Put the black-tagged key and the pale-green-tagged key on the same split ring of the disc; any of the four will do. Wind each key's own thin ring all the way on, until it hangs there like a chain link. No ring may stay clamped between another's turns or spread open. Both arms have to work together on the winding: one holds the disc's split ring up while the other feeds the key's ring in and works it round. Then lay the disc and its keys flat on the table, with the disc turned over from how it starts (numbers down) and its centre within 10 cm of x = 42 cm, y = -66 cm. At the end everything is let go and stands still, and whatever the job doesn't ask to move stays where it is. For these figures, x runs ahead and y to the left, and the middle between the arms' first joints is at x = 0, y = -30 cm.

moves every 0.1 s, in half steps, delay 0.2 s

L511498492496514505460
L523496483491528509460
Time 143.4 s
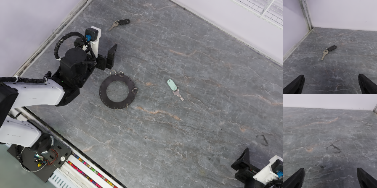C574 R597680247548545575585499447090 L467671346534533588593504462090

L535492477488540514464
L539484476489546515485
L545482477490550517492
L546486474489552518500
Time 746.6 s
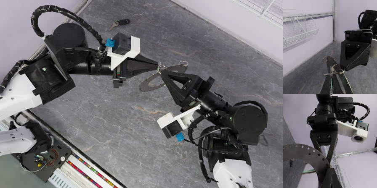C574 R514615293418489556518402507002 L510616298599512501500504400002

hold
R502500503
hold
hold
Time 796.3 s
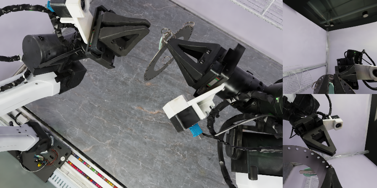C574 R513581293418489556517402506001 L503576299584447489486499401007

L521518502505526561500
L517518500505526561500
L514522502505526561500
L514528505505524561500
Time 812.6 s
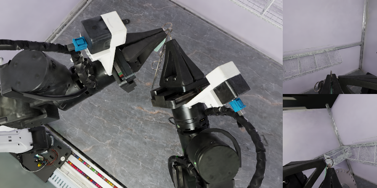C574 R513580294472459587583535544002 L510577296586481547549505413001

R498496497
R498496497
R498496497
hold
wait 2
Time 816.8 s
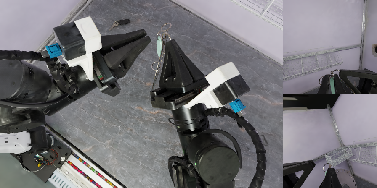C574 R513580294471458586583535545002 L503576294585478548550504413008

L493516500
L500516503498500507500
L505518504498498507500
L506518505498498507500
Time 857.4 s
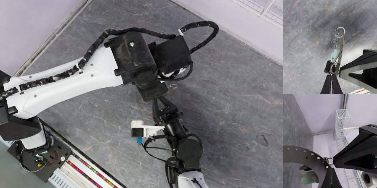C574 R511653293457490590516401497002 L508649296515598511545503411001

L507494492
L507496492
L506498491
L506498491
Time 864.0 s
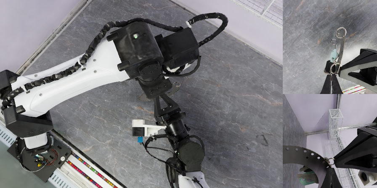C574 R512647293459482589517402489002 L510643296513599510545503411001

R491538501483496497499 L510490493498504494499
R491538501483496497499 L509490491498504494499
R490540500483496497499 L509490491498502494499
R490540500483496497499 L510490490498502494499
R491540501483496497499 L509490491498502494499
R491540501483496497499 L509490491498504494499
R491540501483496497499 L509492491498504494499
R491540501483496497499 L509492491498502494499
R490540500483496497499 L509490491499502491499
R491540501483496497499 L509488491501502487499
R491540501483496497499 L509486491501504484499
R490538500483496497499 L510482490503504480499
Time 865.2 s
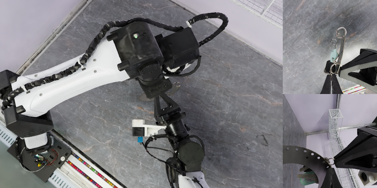C574 R512647293459482589517402489002 L510643296513599510545504411001

R492534499486496498499 L510476490505504479499
R492532499486496498499 L510472490503504478499
R492532499486496498499 L510470490505504476499
R492532499486496498499 L510468490505504476499
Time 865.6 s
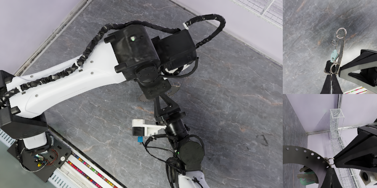C574 R512648293459484590517402490002 L510644296515598512545504411001

R492532499486496498499 L510468490505504479499
R492534499486496498499 L510470490503502480499
R490536500485496496499 L510472490503502483499
R490536500483496497499 L510474490503504483499
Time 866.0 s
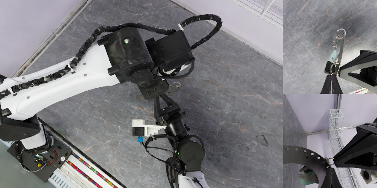C574 R512648293458483589517402489002 L510644296519597513545503411001

R490536500483496497499 L510474490502504486499
R490536500483496497499 L510474490501504484499
R490538500483496497499 L510474490501504484499
R490538500483496497499 L511474492501504484499
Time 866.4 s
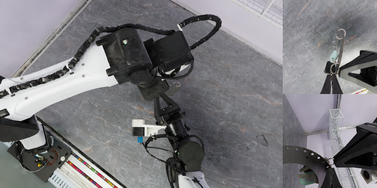C574 R512648293459483589517402489002 L510644296520597514545503411001

R491536501483496497499 L510474490501504484499
R490538500483496497499 L510474490501504484499
R490536500483496497499 L510474490501504484499
R493536500483496497499 L510474490501504484499
R490536500483496497499 L510474490502504486499
R491538501483496497499 L511470492502504486499
R493538500483496497499 L511468492502504486499
R490536500483496497499 L511466492501504484499
R490536500483496497499 L511462492501502484499
R490536500483496497499 L513460491501504484499
R490538500483496497499 L513458491501504484499
R491540501483496497499 L513462491502504486499
R491546501480496497499 L513466491501504487499
R491550501480496497499 L512470493501502487499
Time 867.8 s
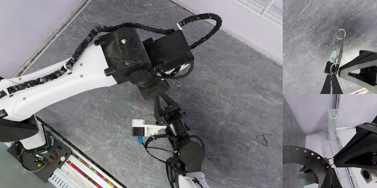C574 R512646293459482589517402488002 L510642296520597514545504411001

R491552501478496497499 L512474493501502487499
R491556501478496497499 L514476492501504487499
R491556501478496497499 L512478493501504487499
R491556501478496497499 L512478493501504487499
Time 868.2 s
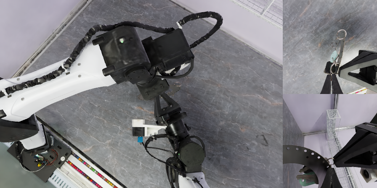C574 R512645293459480589518403486002 L510641296521597514545504411001

R491556501478496497499 L514478492501502487499
R491556501478496497499 L514478492501502487499
R491556501478496497499 L512478493501502487499
R491556501478496497499 L512478493501504487499
R491556501478496497499 L512478493501504487499
R491556501478496497499 L512478493501504487499
R491556501478496497499 L514478492501502487499
R491556501478496497499 L514476492501502487499
R491556501478496497499 L515474494501504487499
R491556501478496497499 L515472494501504487499
R491556501478496497499 L515470494501504487499
R491558501475496496499 L516470495499502488499
R491562501475496496499 L516472495499502488499
R490566503472496496499 L516476495499502488499
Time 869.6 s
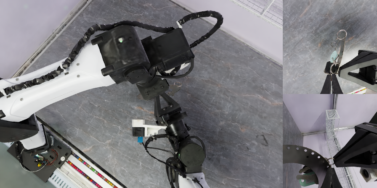C574 R512644293459478588518403485002 L510640296521597515545504411001

R490568503472496496499 L516478495501504487499
R491568504472496496499 L516478495501504487499
R491568504472496496499 L516478495501502487499
R490568503472496496499 L516480495501502487499
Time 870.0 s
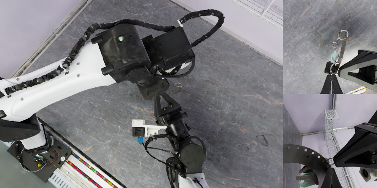C574 R512644293459478588518403484002 L510639296521597514545504411001

R490568503472496496499 L516478495501502487499
R491568504472496496499 L516478495501504487499
R491568504472496496499 L518480497501504487499
R490568503472496496499 L518480497501502487499
R490568503472496496499 L516478495501502487499
R490568503472496496499 L516480495501502487499
R490568503472496496499 L516480495501502487499
R491568504472496496499 L516480495499504488499
R491568504472496496499 L520478497499504488499
R490568503472496496499 L522478499501502487499
R490572503472496496499 L522480499499502488499
R490574503469496495499 L522482499499502488499
R490574503469496495499 L516480495499502488499
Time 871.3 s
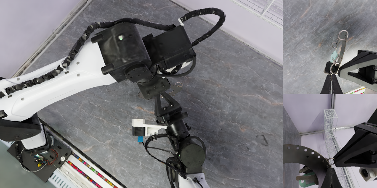C574 R513643293459477588518403483002 L510638296521597515545504411001

R488576501469494495499 L510482493499502488499
R487576502469494495499 L508482494499502488499
R487576502469494495499 L507480492499504488499
R487576502469494495499 L507480492499504488499
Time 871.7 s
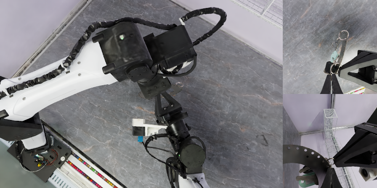C574 R513643293460476589518403482002 L510638296521597514545504411001

R487576502469494495499 L511478495499502488499
R488574501469494495499 L514478495499502488499
R488574501469494495499 L514478495499502488499
R488574501469494495499 L514478495499502488499
R488576504469494495499 L515480497499502488499
R488578504469496495499 L515480497499502488499
R488578504469496495499 L515482497499502488499
R488580504466496495499 L513484498500502490499
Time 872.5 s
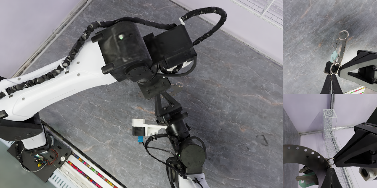C574 R513642293460476588518403482002 L510638296521597515545504411001

R488582504466494495499 L513486498500502490499
R488582504466494495499 L513486498500502490499
R488580504469494495499 L513486498500502490499
R488580504469494495499 L513486498500502490499
R488580504466494495499 L513486498500502490499
R488582504466494495499 L513486498500502490499
R488582504466494495499 L513486498500502490499
R488580504468494494499 L513486498500502490499
R488580504466494495499 L513486498500502490499
R488580504469494495499 L516486498500502490499
R488580504469494495499 L520484500500502490499
R488580504469494495499 L520482500500502490499
R488584504466494495499 L518484501500502490499
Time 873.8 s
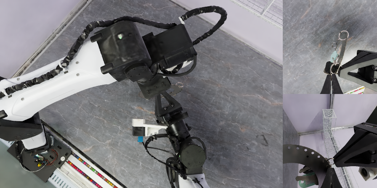C574 R513642293460475588518403481002 L510637296522597514545503411001

R486586505466494495499 L512488499500502490499
R485586503464494494499 L508488497500502490499
R485586503464494494499 L506488495500502490499
R485586503464494494499 L505486496500502490499
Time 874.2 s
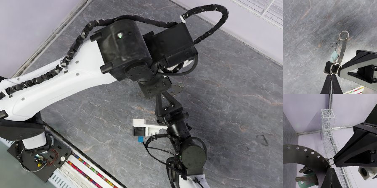C574 R513641293460474588518404480002 L511636296522596514544503410001

R485586503466494495499 L509486499500502490499
R485586503466494495499 L512486499500502490499
R485586503466494495499 L512486499500502490499
R486588505464494494499 L512486499500502490499
R485588503464494494499 L512486499500502490499
R485586503466494495499 L512486499500502490499
R485586503466494495499 L512486499500502490499
R485586503466494495499 L512486499499502491499
R485586503466494495499 L512486499500502490499
R485588503464494494499 L512486499500502490499
R485588503464494494499 L512488499500502493499
R485586503465494496499 L512488499500502493499
R485588503465494496499 L512488499500502490499
R486590505464494494499 L512490499500502493499
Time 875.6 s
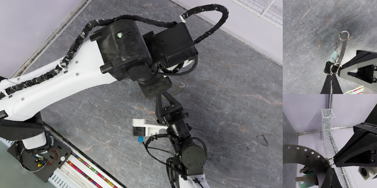C574 R513640293460474588518404480001 L511636296522596514544503410001

R486590505464494494499 L512492499500502493499
R486590505464494494499 L512490499500502493499
R486590505464494494499 L512490499500502493499
R486590505464494494499 L512490499500502493499
R486590505464494494499 L512490499500502493499
R486590505464494494499 L512490499500502493499
R486590505464494494499 L512490499500502493499
R486590505464494494499 L512490499500502493499
R486590505464494494499 L512490499500502493499
R486590505464494494499 L512492499502502493499
R486590505464494494499 L512492499506502495499
R486590505464494494499 L513494498510502497499
R486590505464494494499 L513494498513502498499
R486590505464494494499 L513496498514502499499
R485590506464494494499 L513496498514500499499
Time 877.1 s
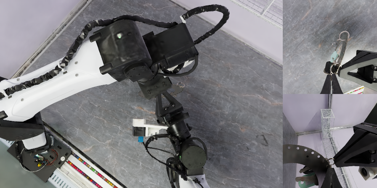C574 R513640293460473588518404479001 L511636296522596516544505410001

R485592506464494494499 L515498497514500499499
R485592506464494494499 L515498497513500501499
R485592506464494494499 L515500497513500501499
R485594506464494494499 L515502497513502501499
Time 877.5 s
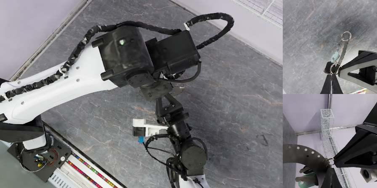C574 R513640293460473588518404479001 L511635295520596522543511411001

R485594506464494494499 L515502497510502500499
R485594506464494494499 L515502497507502500499
R485594506462494496499 L515502497
R485594506462494496499 L515502497
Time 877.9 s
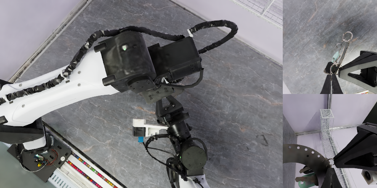C574 R513640293460473588518404478001 L511635295519595526543516411001

R485594506461494494499 L515502497
R485594506461494494499 L515502497
R485594506462494496499 L515502497
R485594506464494494499 L515502497
R485592506464494494499 L515500497
R485592506464494494499 L515500497
R485592506464494494499 L515500497
R485592506464494494499 L515500497
R485594506464494494499 L515500497
R485592506464494494499 L512506496505502489499
R485592506464494494499 L509514499507502485499
R485592506464494494499 L506518498507504480499
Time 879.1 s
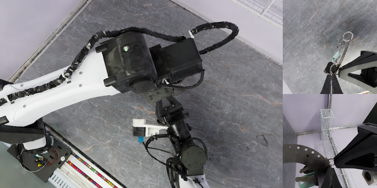C574 R513640293460473588518404479001 L511635295518595526543517411001

R487582502469494495499 L506510495507504472499
R488574501472496496499 L509508496506506471499
R491572501472498496499 L510510497507506472499
R492570503473498497499 L509514499506508474499
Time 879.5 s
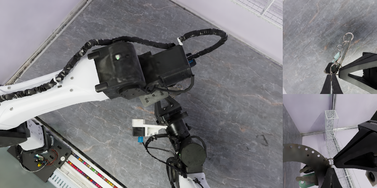C574 R512643293458478588518403484001 L510639296524592530544517412001

R492568503475500496499 L509518499505508476499
R493564500478500497499 L507516500506508474499
R496558501479500498499 L507514500506508474499
R496556501480500497499 L507516500506508474499
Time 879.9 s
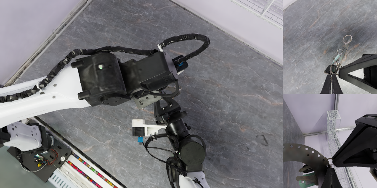C574 R512645293457481588517402487001 L509641296534588533545516412001

R497552500482500499499 L507516500504508475499
R496550498483500497499 L507516500505508476499
R496546498484500499499 L504518499505508476499
R496544498486500498499 L503518500505508476499
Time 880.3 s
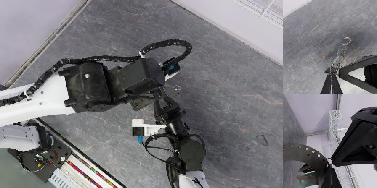C574 R512646293457483589517402490001 L508643296545582536546514412001

R496542498486500498499 L503520500505508476499
R496540498489500498499 L503520500505508476499
R498536497489500498499 L501522502505508476499
R498534497489500498499 L503518500504508482499
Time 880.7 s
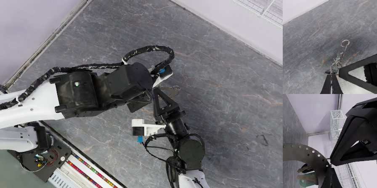C574 R512648294457485589517402491001 L508645296553576538546512412001

R498530497492500499499 L503512500503508490499
R498528497492500499499 L504510502502506496499
R496526495492500499499 L503510500500506497499
R496528495492500499499 L503510500
